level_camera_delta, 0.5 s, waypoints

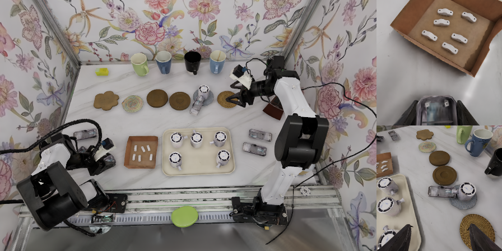R 176 685 548, -77 57 28, 35 1 94, 71. L -320 841 320, 55 78 29, 52 -4 -85, 43. Camera 878, 0 87 50, 100 0 0

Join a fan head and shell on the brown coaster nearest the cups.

R519511430500507499501 L495486524503489502457
